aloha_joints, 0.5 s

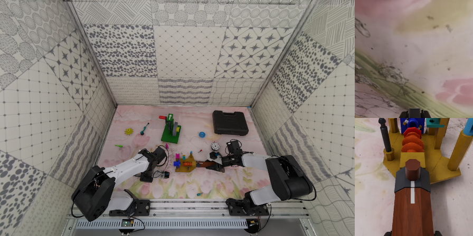R joints 12 87 29 -11 -54 -64, 215 -121 49, 4 84 -55, 100 -6 -2, 32. L joints -36 76 38 -57 -12 58, 151 236 38, 4 21 -98, -100 8 -2, 14. Camera -116 76 888, 64 -1 -77, 0 -100 2
[-0.636, 1.318, 0.658, -0.996, -0.214, 1.009, 0.16, 0.209, 1.514, 0.502, -0.192, -0.944, -1.122, 0.36]

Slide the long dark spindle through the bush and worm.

[-0.382, 1.489, 0.871, -1.030, -0.110, 0.567, 0.00, 0.360, 1.593, 0.391, 0.328, -0.868, -0.774, 0.00]
